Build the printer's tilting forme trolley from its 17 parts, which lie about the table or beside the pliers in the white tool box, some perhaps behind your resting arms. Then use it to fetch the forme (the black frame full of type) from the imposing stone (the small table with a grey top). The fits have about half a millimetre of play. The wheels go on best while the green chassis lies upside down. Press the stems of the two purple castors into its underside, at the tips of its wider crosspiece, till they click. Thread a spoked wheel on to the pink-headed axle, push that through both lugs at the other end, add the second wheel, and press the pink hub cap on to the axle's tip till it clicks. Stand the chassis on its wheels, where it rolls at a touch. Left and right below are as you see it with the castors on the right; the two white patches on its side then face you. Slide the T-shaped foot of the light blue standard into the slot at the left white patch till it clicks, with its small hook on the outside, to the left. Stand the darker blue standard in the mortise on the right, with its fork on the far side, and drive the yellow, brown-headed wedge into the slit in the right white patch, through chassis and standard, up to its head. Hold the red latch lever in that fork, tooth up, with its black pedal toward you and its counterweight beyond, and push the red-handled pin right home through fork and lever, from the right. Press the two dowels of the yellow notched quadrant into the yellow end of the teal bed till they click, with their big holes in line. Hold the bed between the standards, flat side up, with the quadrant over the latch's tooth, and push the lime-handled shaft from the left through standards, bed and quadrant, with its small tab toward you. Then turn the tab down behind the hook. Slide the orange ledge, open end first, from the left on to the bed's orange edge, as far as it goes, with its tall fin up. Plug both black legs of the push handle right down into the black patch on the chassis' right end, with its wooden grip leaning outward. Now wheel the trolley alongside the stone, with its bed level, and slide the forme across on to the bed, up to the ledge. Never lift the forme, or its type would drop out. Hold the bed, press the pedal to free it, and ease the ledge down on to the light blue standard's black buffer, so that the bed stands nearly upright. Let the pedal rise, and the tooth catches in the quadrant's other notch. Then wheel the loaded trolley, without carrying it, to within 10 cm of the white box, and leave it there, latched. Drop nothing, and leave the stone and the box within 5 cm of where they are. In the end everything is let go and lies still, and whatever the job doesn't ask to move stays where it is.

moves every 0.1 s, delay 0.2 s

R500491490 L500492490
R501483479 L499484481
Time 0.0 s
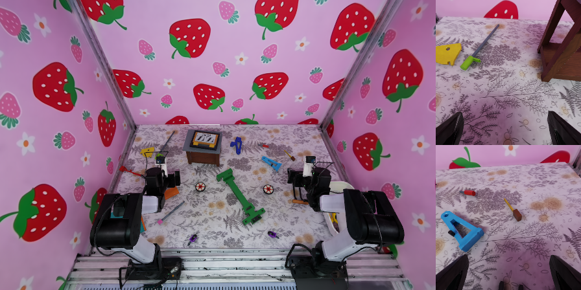C551 R593707380495545589600508502093 L438707378498549587600501502094

R500466471 L500469471
R501454468 L500460468
R498459478491499500500 L501464475490500500500
R495473486481499501500 L500476482481500500500
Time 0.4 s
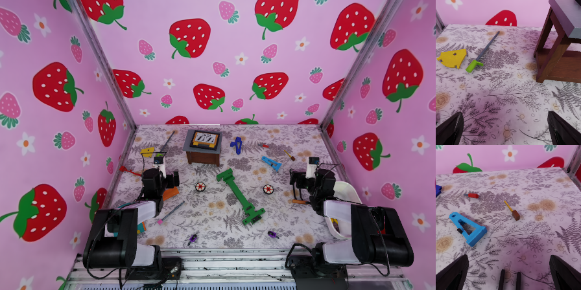C551 R593699374496542591600507501093 L438698374498545589600501502094

R494485493472499501500 L500487489473500500500
R494493488469499500500 L500493487470500500500
R493498480467499499500 L501497480468500500500
R493499475467499498500 L500499475467500501500
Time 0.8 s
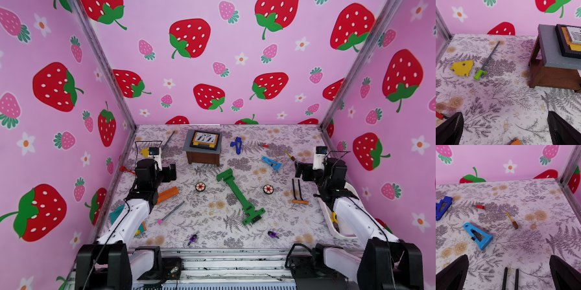C551 R593683374495549587600508501093 L438683372498552585600501501094

R494496470467499497500 L500498470467499501500
R494493467468499497500 L500495466468499501500
R495490461469499496500 L500492461468500501500
R495488456469498496500 L500490457468500501500
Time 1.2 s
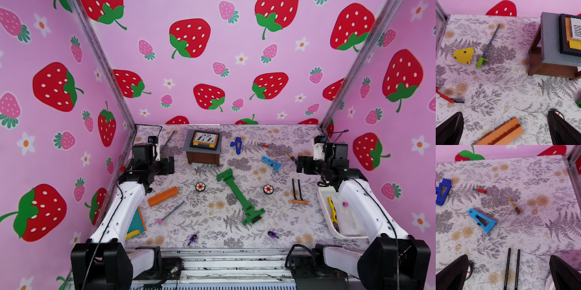C551 R591677371495570571600507500093 L438676369498571570600501501094

R496485451469498495500 L500488452468500502500
R497482448469498495500 L500486447468500502500
R498490457475498496500 L500494455475500502500
R500499466482499497500 L499502465482500501500
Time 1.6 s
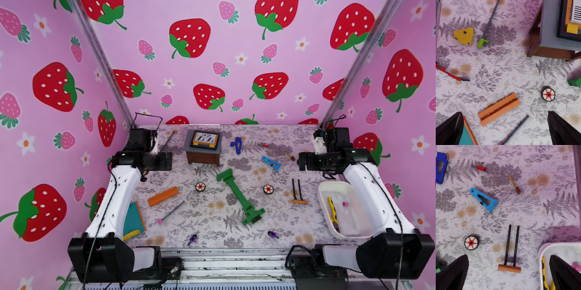C551 R589669363496585552600504500093 L438668362498586552600502501094

R501506475488499498500 L499509474487499501500
R500505484492499498500 L499507483491500501500
R500502491495499498500 L499504489494500501500
R500501493497499498500 L499503492495500501500
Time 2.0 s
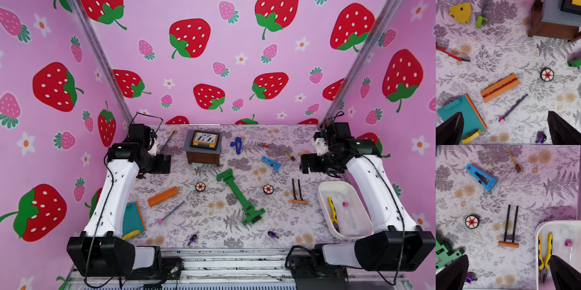C551 R589667356498592539600502500093 L438667355498592539600502500094

R500499496 L499501495497500501500
R500498498 L500499498
R500497500 L500498500
R499498501 L500498501
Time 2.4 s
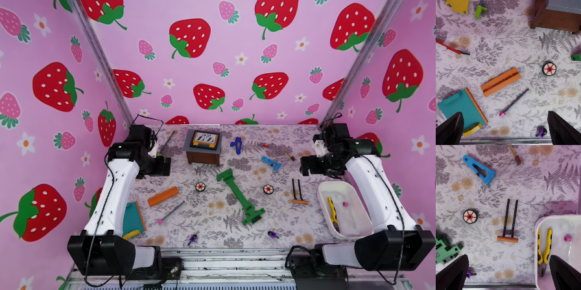C551 R589668354499594535600501500093 L438668352497594534600503500094

R499498501
hold
hold
hold
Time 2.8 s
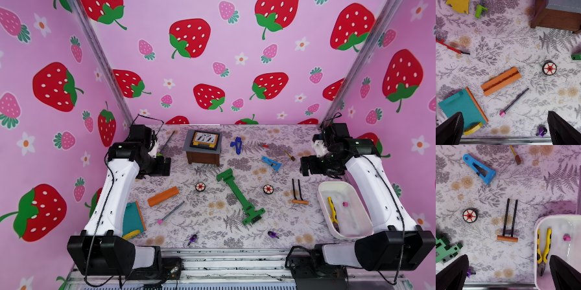C551 R589668353499594535600501501093 L438668352497594534600503500094

L512502507499497497461
L524506514497495495461
L535510519495493494480
L538514518493490494500
L536514516494489494500
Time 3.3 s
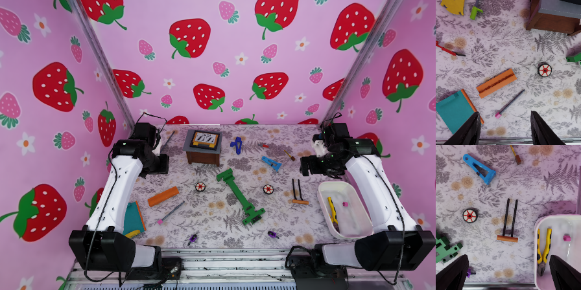C551 R589668353499594535600501501093 L443668355499594533600501501055

L536513513495488494500
L536513511495487495500
L536513511495488496500
L537515510495488496500
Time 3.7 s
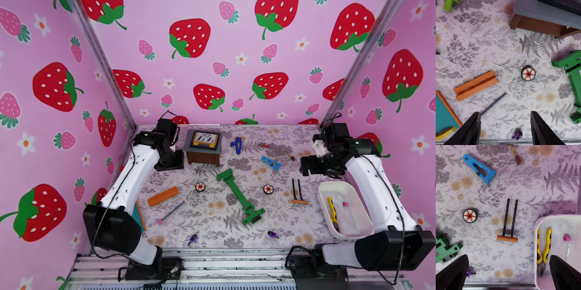C551 R589668353499594535600501501093 L456673360502597526600496507055

L537516508495487497500
L536516506495488497500
L537517505495488498500
L537518503495488499500
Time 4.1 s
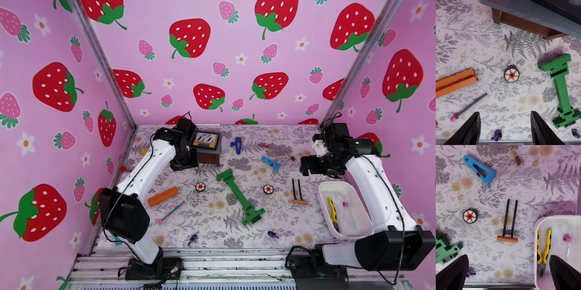C551 R589667354499594535600501501093 L469677362504598521599493515055

L537518501495488499500
L537519498496488500500
L536520497496488500500
L534520496496488500500
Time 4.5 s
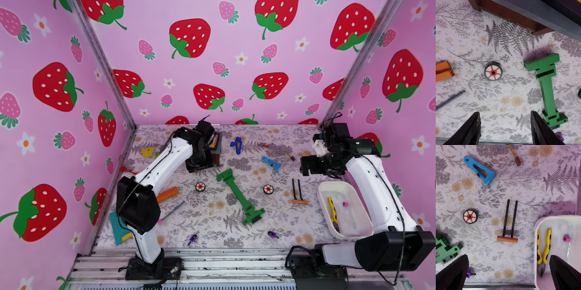C551 R589667354499593536600501501093 L484683363504599515597493523055

L534521495496488501500
L534522493496488501500
L534521491496489501500
L533523488496489502500
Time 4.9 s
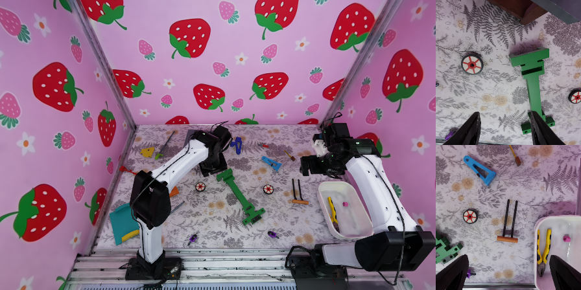C551 R589667354499593536600501501093 L496688362504599512595493530055

L533523487497489502500
L527521488497490503500
L527522487497490503500
L525523486498490503500
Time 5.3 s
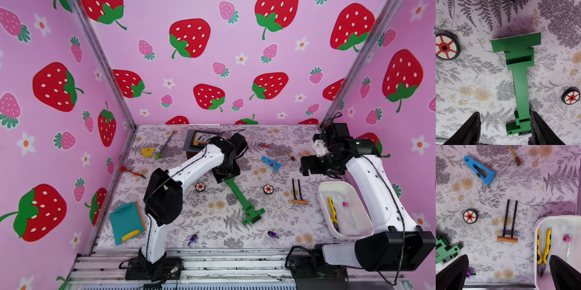C551 R589667354499593536600501501093 L508694358502600509593494537055

L524523485498490504500
L516519488498492504500
L512516491498493503500
L508514491499493503500
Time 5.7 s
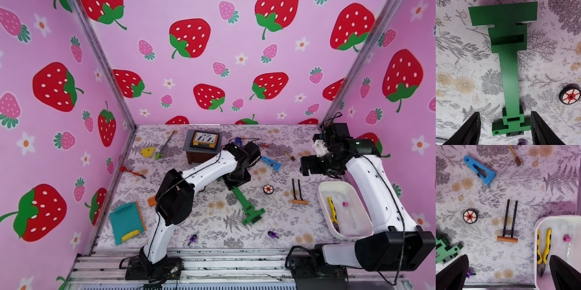C551 R589667354499593536600501501093 L518699353501600507590496543055

L508514491499494503500
L508515491499495504500
L507514492498496504500
L504513494498496504500
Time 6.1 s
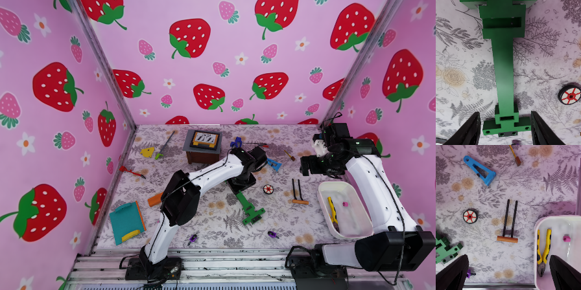C551 R589667354499593536600501501093 L523702350500600507588497547055

L501511495499496504500
L500511493498496504500
L501511492498497504500
L500512493498497504500
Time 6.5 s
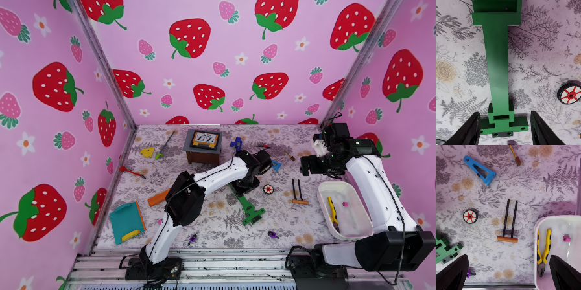C551 R589667354499593536600501501093 L526704349499600506587497549055

L498511495498498504500
L496509496498498504500
L495508497499498504500
L494508497499499504500
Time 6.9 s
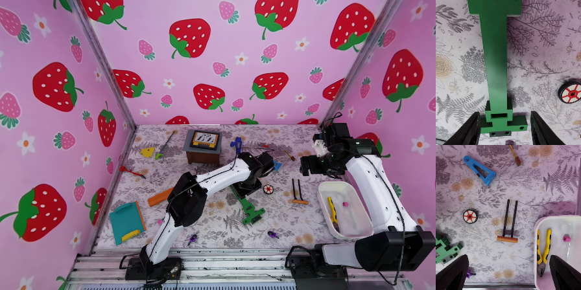C551 R589667354499593536600501501093 L528705347499600506586498550055

L494508497499499504500
L494508497498499504500
L494508497498499503500
L495507497498500503500
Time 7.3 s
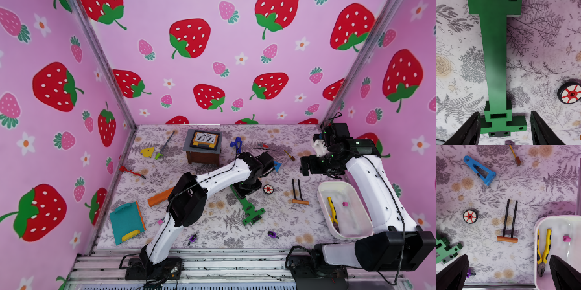C551 R589667354499593536600501501093 L528705348499600506586498551055

L495504497
L495503497
L496503498
L497502498
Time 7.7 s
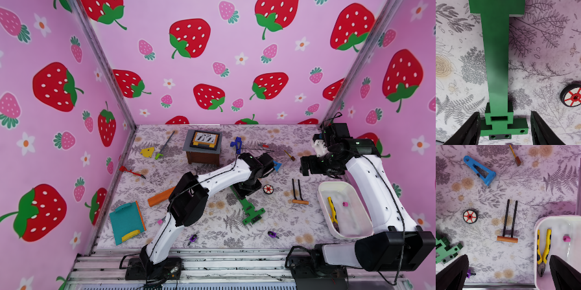C551 R589667354499593536600501501093 L527706347497600506586499551055

L498501499
hold
hold
hold
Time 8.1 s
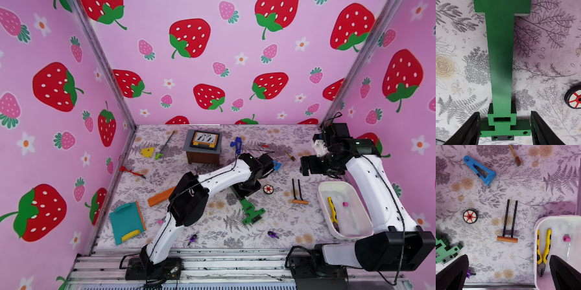C551 R589667354499593536600501501093 L526707347496600505586501551055

hold
L499502501
L498505502
L498507503
L500507504501500499500
L503505505
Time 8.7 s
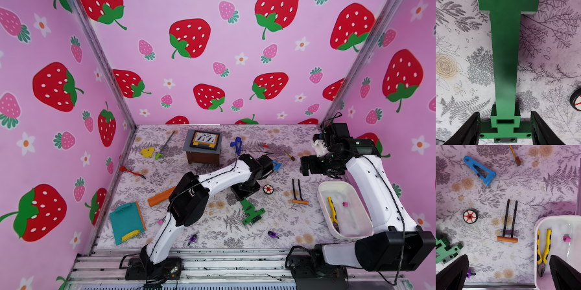C551 R589667354499593536600501501093 L525708346494600503586503551055

L503505506
L503506506
L502508506502500499500
L501508507
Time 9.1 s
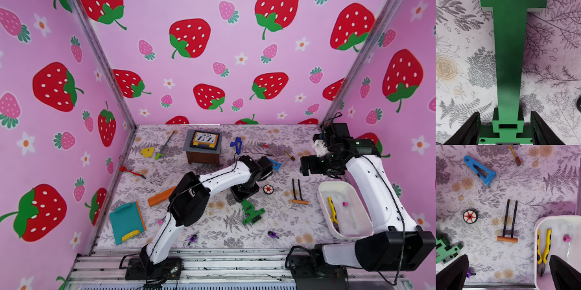C551 R589667354499593536600501501093 L525711345494600503586504551055

L502506507
L502507507
L503508507
L503509507
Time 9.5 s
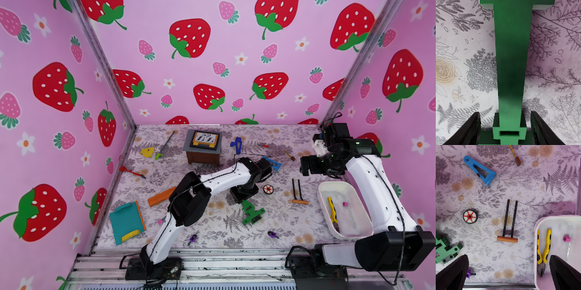C551 R589667354499593536600501501093 L524713345493600503586504551055

L502510507
L502508507
L503508507
L503508507
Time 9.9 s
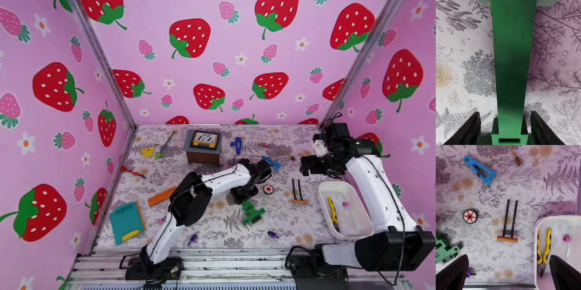C551 R589667354499593536600501501093 L524715345493600503586505551055

L503510507
L502510507
L502508507
L503505508
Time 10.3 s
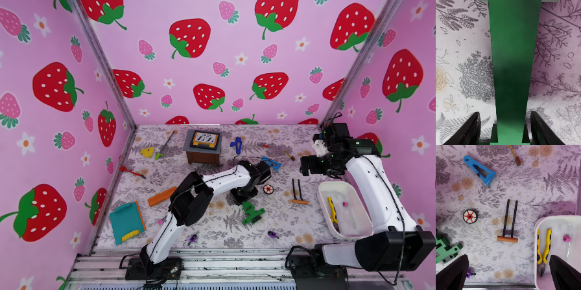C551 R589667354499593536600501501093 L524718345493600503586505551055

L503502508
L503501507
L502500507
L502500507
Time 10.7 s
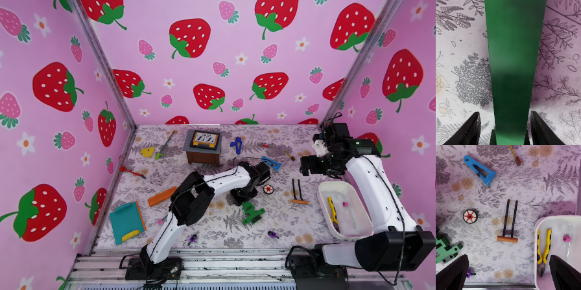C551 R589667354499593536600501501093 L524719346493600503586504551055

L502500506
L502500504
L502500501
hold
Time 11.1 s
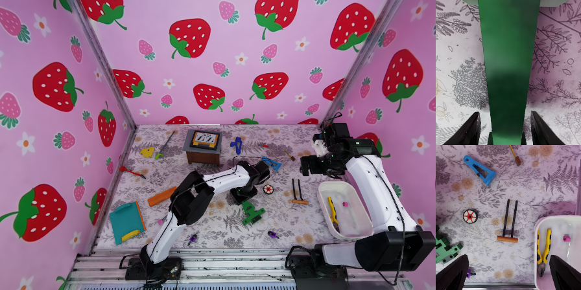C551 R589667354499593536600501501093 L524720347494600504586503551055

hold
hold
L501499500500500500460
L501499500500500500460
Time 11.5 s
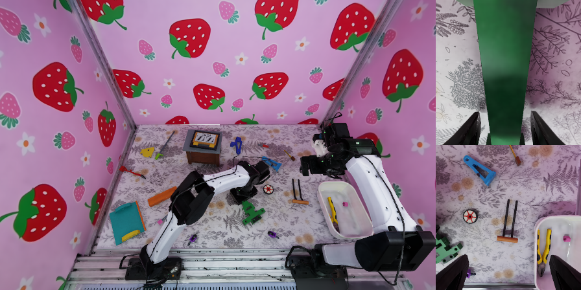C551 R589667354499593536600501501093 L525720347494600505586502551055

L501499500500500500465
L500499500500500500473
L500499500500500500473
L500499499500500500473
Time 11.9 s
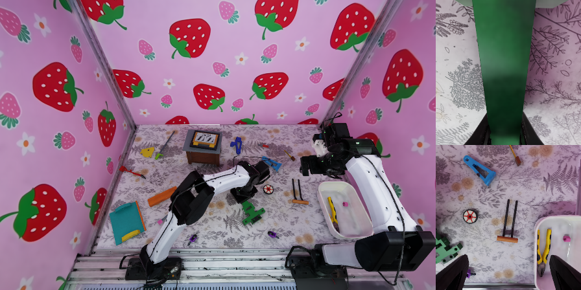C551 R589667354499593536600501501093 L525720347495600505586502551028

R491502510504503505461 L500485499
R482504519508505510461 L499471499500499498490
R474504527512507515479 L494459495500498491490
R468501533515508519500 L491450492501496482490
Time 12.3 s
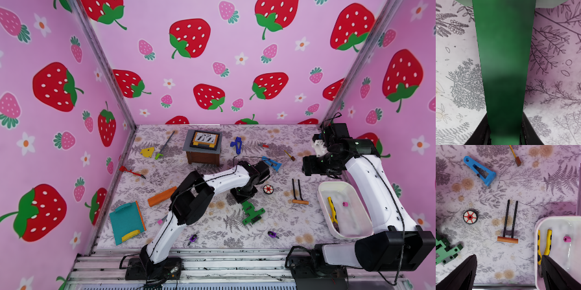C551 R588668354498593536600502500065 L524719347494600504586503551028

R465496534516508522500 L489446490502495475490
R462492535517508524500 L494444494504494469490
R461490533516507525500 L506451500506495466490
R460488532516506526500 L513458501506497465490
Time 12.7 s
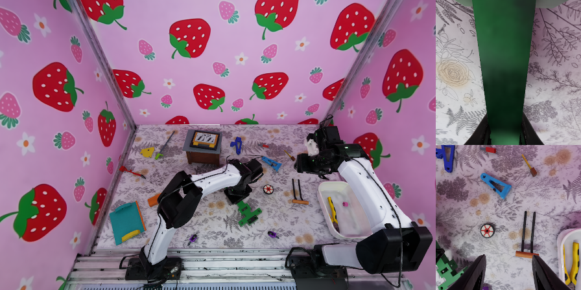C551 R580672361487588545598517495054 L518712343502600502584497554028

R459485529515505527500 L519462504506498465490
R459483526514505528500 L522461506507499464490
R458481523513503528500 L526456511509500462490
R458479520512502529500 L529452514510501461490
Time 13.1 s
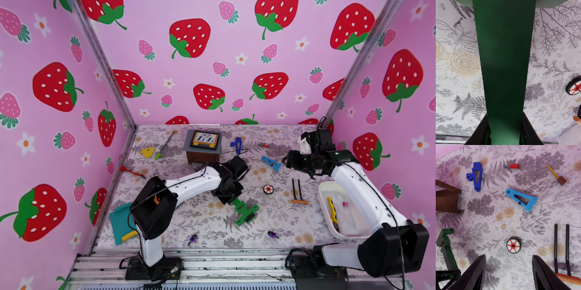C551 R569673368472579555592539492054 L515705341525597504578478558028

R458477516511500529500 L531447516512502460490
R458475513511499529500 L533444517513503460490
R458473509510498529500 L532439516514505460490
R458472506509497530500 L530435516515506460490
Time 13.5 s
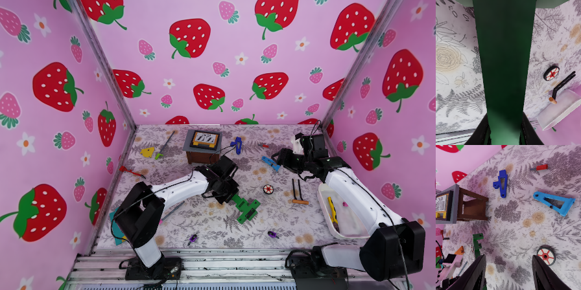C551 R557672371455566560580560493054 L517701343548588508569457559028

R459470501508495530500 L526430514517508460490
R460469498507494529500 L523426511519509460490
R462468493506492529500 L520422507521511460490
R473470496506494522500 L518429504519510467490
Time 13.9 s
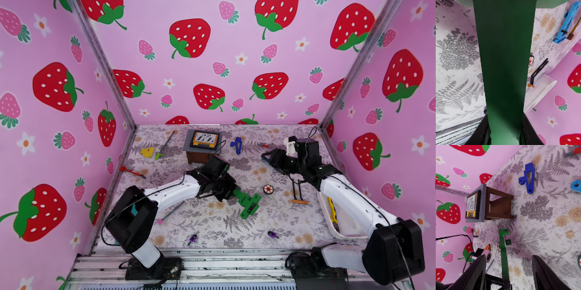C551 R546671370439551561562578497054 L519695346567573512557439556028

R474471493505493521500 L516427502520511467490
R473470488504491522500 L511424498522512467490
R469472480503489524500 L506421495525513465490
R477475485503491519500 L506428495522511470490
